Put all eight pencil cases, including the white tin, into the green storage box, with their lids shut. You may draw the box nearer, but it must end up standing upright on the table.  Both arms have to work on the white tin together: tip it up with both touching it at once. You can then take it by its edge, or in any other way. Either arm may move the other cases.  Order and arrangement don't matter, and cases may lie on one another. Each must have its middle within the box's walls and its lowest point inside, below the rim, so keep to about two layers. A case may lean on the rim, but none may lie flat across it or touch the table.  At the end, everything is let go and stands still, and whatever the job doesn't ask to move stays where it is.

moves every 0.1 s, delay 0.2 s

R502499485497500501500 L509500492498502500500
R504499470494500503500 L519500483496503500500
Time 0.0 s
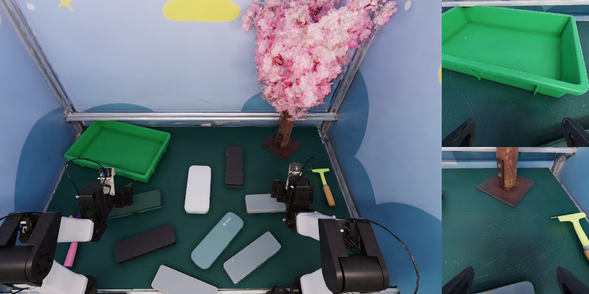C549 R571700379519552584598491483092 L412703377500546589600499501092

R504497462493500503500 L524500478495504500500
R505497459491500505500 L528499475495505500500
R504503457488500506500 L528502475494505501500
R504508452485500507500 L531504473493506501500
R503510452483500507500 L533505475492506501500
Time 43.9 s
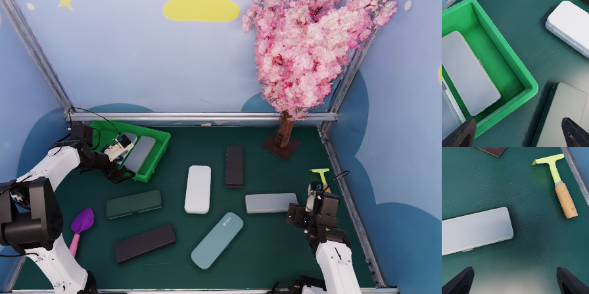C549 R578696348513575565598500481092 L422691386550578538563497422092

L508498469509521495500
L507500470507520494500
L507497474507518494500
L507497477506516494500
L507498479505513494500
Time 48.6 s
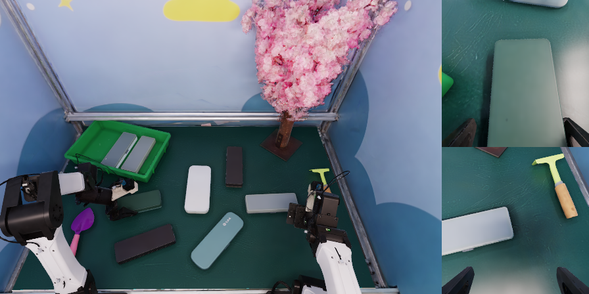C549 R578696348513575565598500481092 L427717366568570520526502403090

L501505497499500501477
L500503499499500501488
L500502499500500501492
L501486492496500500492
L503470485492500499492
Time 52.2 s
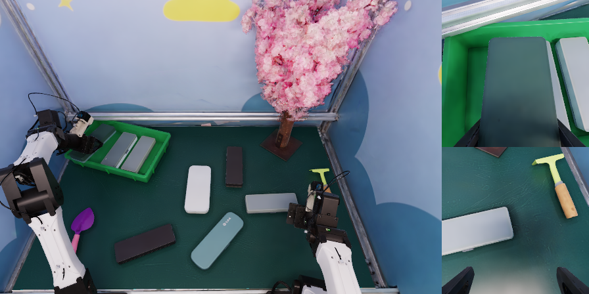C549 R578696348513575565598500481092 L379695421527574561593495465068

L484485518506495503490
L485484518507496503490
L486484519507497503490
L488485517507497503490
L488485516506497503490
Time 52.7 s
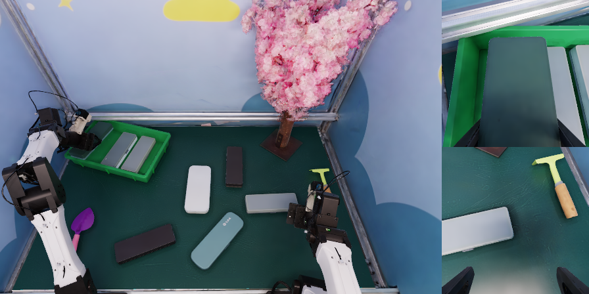C549 R578696348513575565598500481092 L376696426523574563595495470068

L490485513506498503490
L491483512506499503490
L492483509506499503490
L493483509506499503490
L493483508506499503490
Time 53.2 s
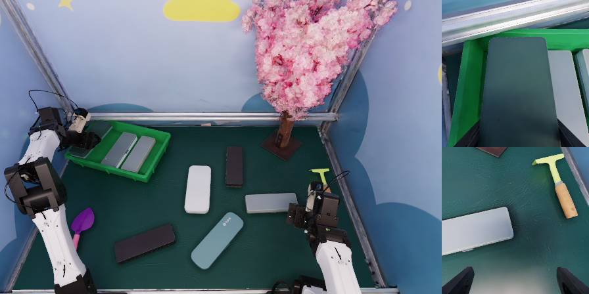C549 R578696348513575565598500481092 L374696428522574564596496472068

L493484508506499503490
L493484508506500503490
L494485507505500503490
L495488505504500502490
L497494502
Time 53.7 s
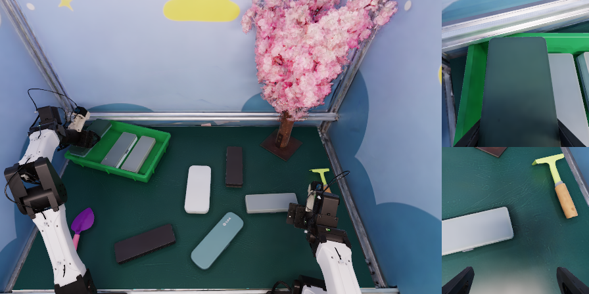C549 R578696348513575565598500481092 L374694429521572566596498472068

L498499499
L498500498
hold
hold
hold
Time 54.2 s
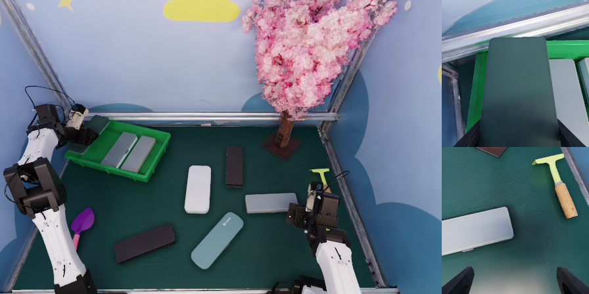C549 R578696348513575565598500481092 L373692430520571568596500473068

L502500499
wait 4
L505510510501500501490
L509519521503500501490
L509520522503500501490
L509536518
L507545512
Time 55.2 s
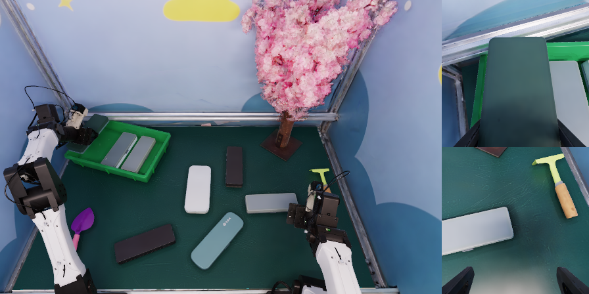C549 R578696348513575565598500481092 L372693432518569570596502473068

L503545507
L500551503498499498490
L499551502498498498490
L499547502498499498490
L501536501
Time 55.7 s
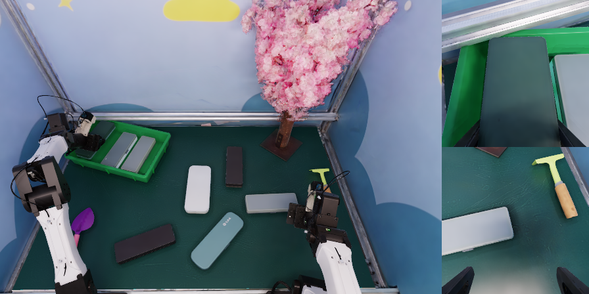C549 R578696348513575565598500481092 L374706434519569570596502472068

L501525501
L502519500498499499490
L502516500
L502515500
L502515500
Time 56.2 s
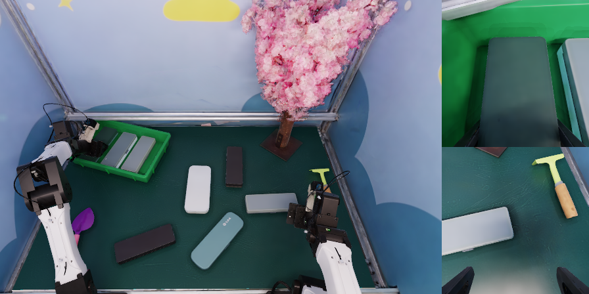C549 R578696348513575565598500481092 L374714434519570569596502472068

L502515500
L502515500
L502515500
L502514500498499498514
L501509500499499498513
L500503500500499499509
L501503499
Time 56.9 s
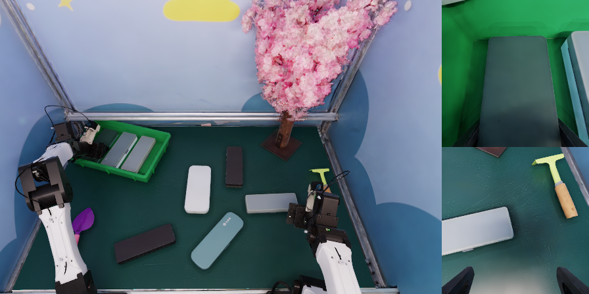C549 R578696348513575565598500481092 L374717434519571568596501472075

L501503499
L501503498
L501504497
L501504498
L500490490498501499500
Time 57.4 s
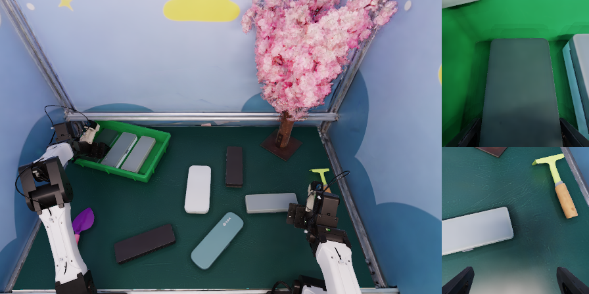C549 R578696348513575565598500481092 L374717435519570569596500473080

L501477482496501498500
L502477483496501498500
L502478485496501498500
L500479492
L499479494
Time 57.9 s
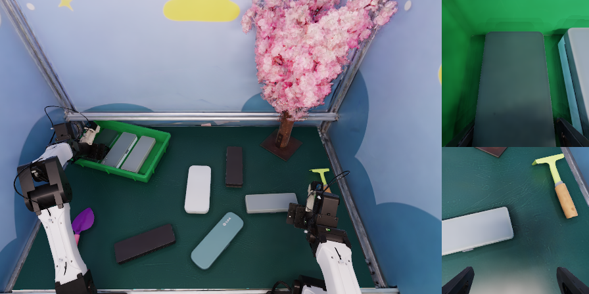C549 R578696348513575565598500481092 L375717432520572566596499473080

L499479495
L499479495
L499479497
L499480501503501501500
L499484503504501501500
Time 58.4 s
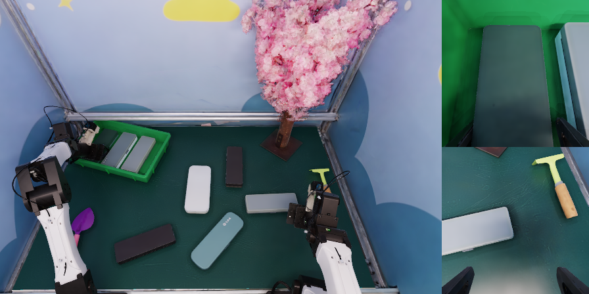C549 R578696348513575565598500481092 L375716430521574564596496473080

L500491504504501501500
L500497503
L499501503
L499502502
L499502502
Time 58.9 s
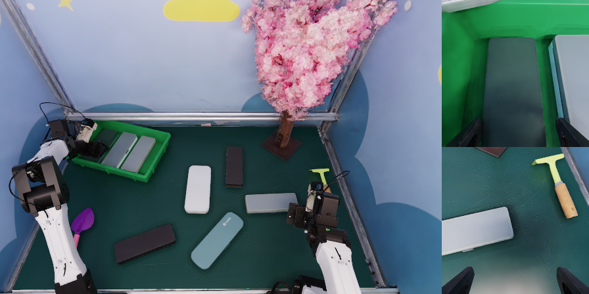C549 R578696348513575565598500481092 L375711430521573566596497473080

L500502501
L500502500
L500503499
L500502499
hold
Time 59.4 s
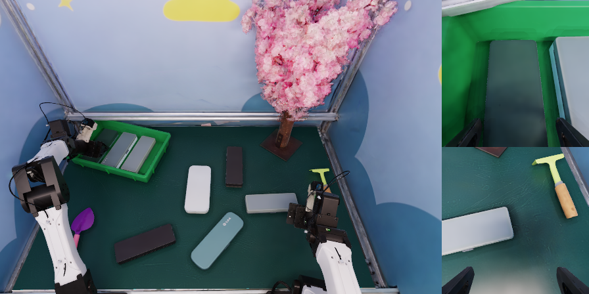C549 R578696348513575565598500481092 L375711430521572567596498472080

hold
L495479490
L491458479
L505442471500502501500
L522432469502504502500
L537448469502505502513
L543470470500504501513
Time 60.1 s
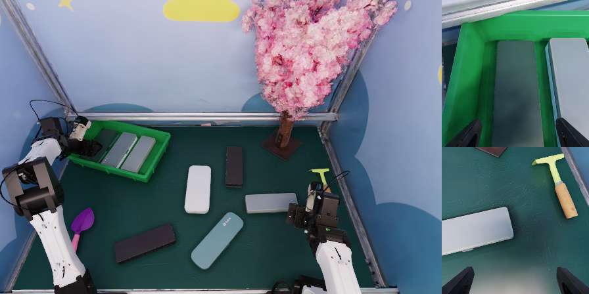C549 R578696348513575565598500481092 L373700425519572567596499473080

L541490473498503500507
L537500476497502500500
L533499477498501501500
L534496477499501502500
L523493486
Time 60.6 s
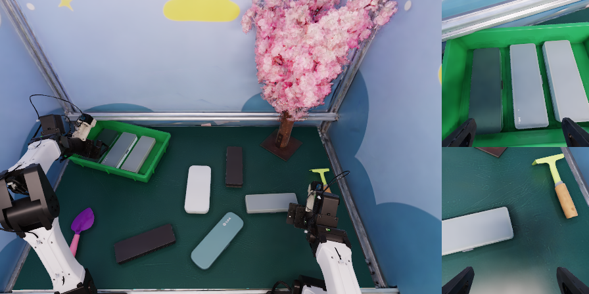C549 R578696348513575565598500481092 L388689412523571566594500467092

L524494487
L525498484500499502500
L532504477498500501500
L525500485
L524499486499500501500
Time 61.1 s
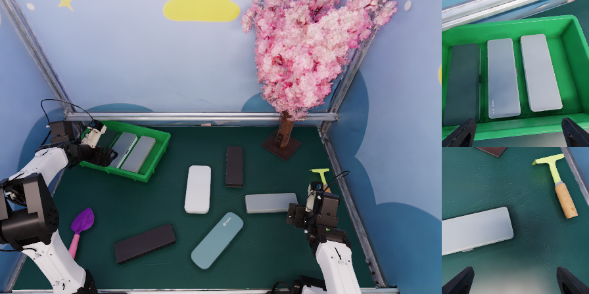C549 R578696348513575565598500481092 L400688403525572565593500464092

L525500484
L531503477498499502500
L525501484
L524500485499499502500
L525502484498499501500
